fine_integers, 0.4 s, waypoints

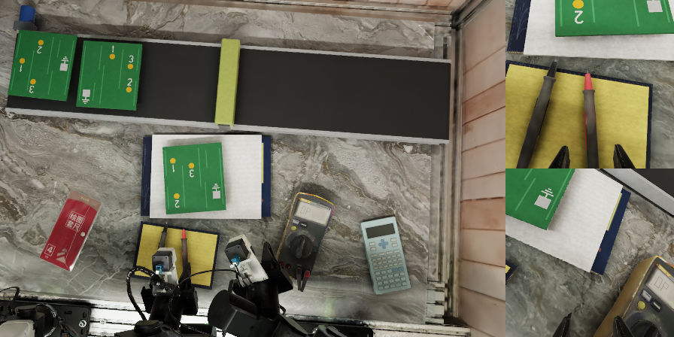R 186 -151 107, 70 9 -71, 40 -87 29, 31. L 134 13 67, 64 -2 -77, 7 -99 8, 32. Camera 252 -144 981, 11 2 -99, 7 -100 -1
18567,-15141,10690,27019,7578,11529,3141,13382,1281,6728,29002,1459,10557,3232

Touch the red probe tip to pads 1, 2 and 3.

17382,-15813,10785,29168,5565,10873,3206,13785,644,4066,29490,2108,10735,3360
